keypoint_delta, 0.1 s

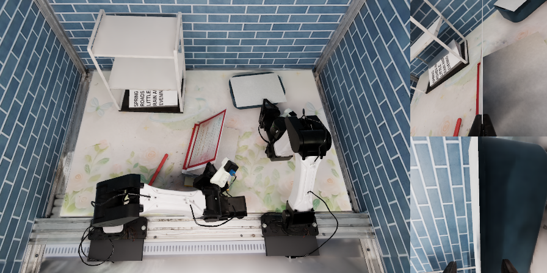R 277 892 623, -12 10 99, 1 100 -10, 40. L 30 808 306, -4 34 94, 79 58 -18, 2. Camera 963, 2 89 46, 100 -2 0

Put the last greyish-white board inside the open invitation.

R495502502495497499496506498 L500500500496497501503503499
